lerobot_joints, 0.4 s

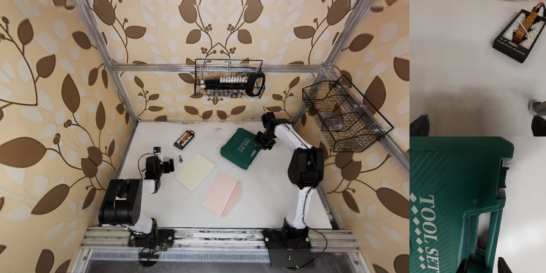R joints 5 121 104 -61 -5 39, 454 -243 96, 20 11 -97, -52 -83 -20, 28. L joints 0 88 24 31 2 -4, 375 300 62, 84 -4 -54, 1 -100 9, 94. Camera -125 61 893, 63 1 -77, 1 -100 0
{"right_j1.pos": 5.4, "right_j2.pos": 121.2, "right_j3.pos": 104.1, "right_j4.pos": -61.0, "right_j5.pos": -5.0, "right_j6.pos": 39.2, "right_grip.pos": 30, "left_j1.pos": 0.0, "left_j2.pos": 88.1, "left_j3.pos": 23.8, "left_j4.pos": 30.8, "left_j5.pos": 2.1, "left_j6.pos": -3.8, "left_grip.pos": 100}

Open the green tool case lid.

{"right_j1.pos": 4.8, "right_j2.pos": 125.8, "right_j3.pos": 110.7, "right_j4.pos": -68.9, "right_j5.pos": -7.4, "right_j6.pos": 41.3, "right_grip.pos": 30, "left_j1.pos": 0.0, "left_j2.pos": 88.1, "left_j3.pos": 23.8, "left_j4.pos": 30.8, "left_j5.pos": 2.1, "left_j6.pos": -3.8, "left_grip.pos": 100}
